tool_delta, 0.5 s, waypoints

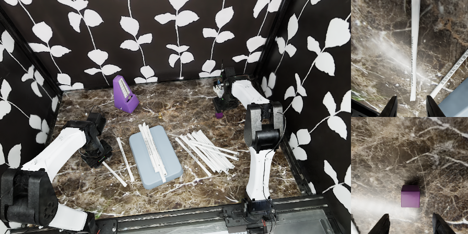R 203 806 604, -7 97 22, 96 0 29, 53. L -319 789 328, -1 100 -5, 65 5 76, 36. Camera 879, -2 82 57, 100 3 0

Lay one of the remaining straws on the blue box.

R500500500500500500499 L504506507495503502499
